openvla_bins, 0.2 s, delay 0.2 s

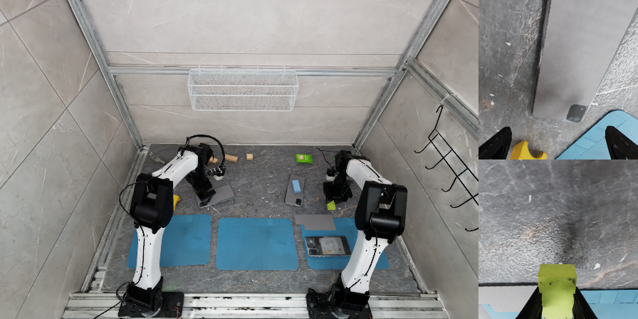R 387 177 967, -2 68 73, 100 5 -2, 29. L -162 143 979, -1 67 74, 58 61 -54, 92. Camera 891, 1 -66 -75

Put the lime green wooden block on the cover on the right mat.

121 135 123 129 111 108 50 133 129 130 129 133 133 254
